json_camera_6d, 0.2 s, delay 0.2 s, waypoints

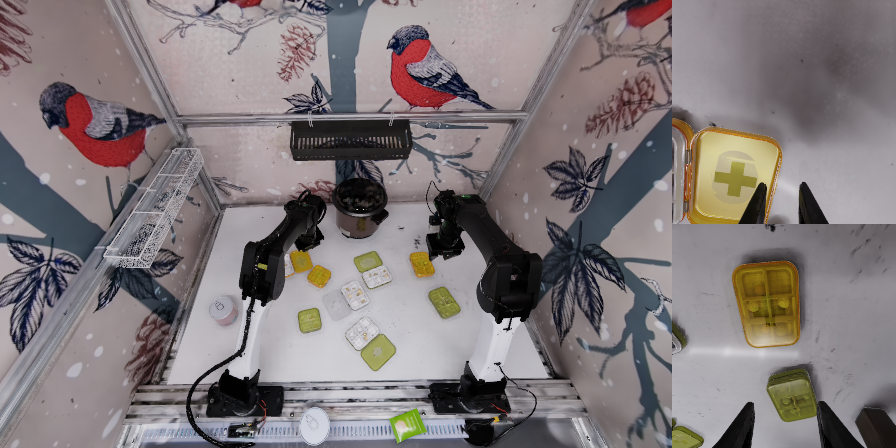R 337 109 903, 2 66 75, 100 -6 3, 42. L -104 90 1034, -6 51 86, 86 -41 31, 20. Camera 887, -1 -65 -76
{"right": {"position": [0.337, 0.109, 0.903], "rotation": [-0.066, -0.747, 0.661, 0.998, -0.060, 0.031], "gripper": 0.042}, "left": {"position": [-0.104, 0.090, 1.034], "rotation": [-0.511, -0.753, 0.415, 0.857, -0.413, 0.307], "gripper": 0.020}}

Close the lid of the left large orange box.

{"right": {"position": [0.337, 0.109, 0.903], "rotation": [-0.072, -0.751, 0.657, 0.997, -0.067, 0.032], "gripper": 0.042}, "left": {"position": [-0.106, 0.092, 1.040], "rotation": [-0.506, -0.756, 0.416, 0.860, -0.407, 0.308], "gripper": 0.020}}
